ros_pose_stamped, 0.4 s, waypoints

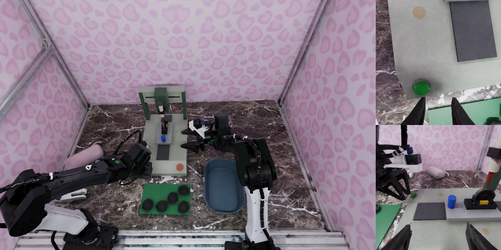R 395 -11 136, -9 99 -13, 100 9 -2, 68. L 264 138 73, 46 -12 -88, -3 -99 12, 35. Camera -123 -116 898, 62 10 -78, 12 -99 -3
right_pose: {position: {x: 0.3954, y: -0.0105, z: 0.1357}, orientation: {x: -0.511, y: -0.551, z: -0.439, w: 0.492}}
right_gripper: {position: 0.0676}
left_pose: {position: {x: 0.2643, y: 0.1382, z: 0.0727}, orientation: {x: 0.969, y: 0.001, z: 0.240, w: 0.063}}
left_gripper: {position: 0.0348}

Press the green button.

right_pose: {position: {x: 0.3955, y: -0.0105, z: 0.1358}, orientation: {x: -0.511, y: -0.551, z: -0.439, w: 0.492}}
right_gripper: {position: 0.0678}
left_pose: {position: {x: 0.2733, y: 0.1578, z: 0.0719}, orientation: {x: 0.961, y: -0.004, z: 0.277, w: 0.012}}
left_gripper: {position: 0.0360}
